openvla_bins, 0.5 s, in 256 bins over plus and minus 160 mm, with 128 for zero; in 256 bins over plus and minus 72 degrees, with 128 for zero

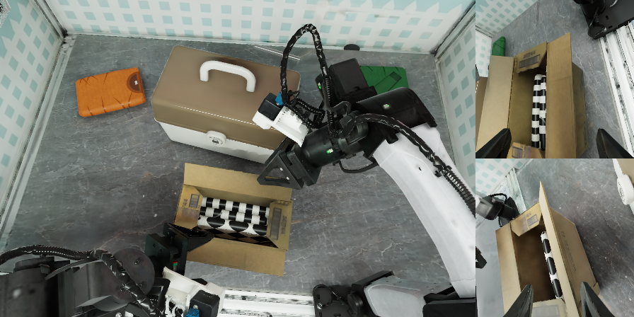R 55 22 588, -73 36 58, 38 -49 79, 41. L -59 166 543, 70 -2 71, -15 97 18, 82. Camera 807, 1 -39 -92

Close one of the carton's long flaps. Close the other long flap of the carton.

121 137 161 131 124 121 124 133 122 158 127 129 128 226
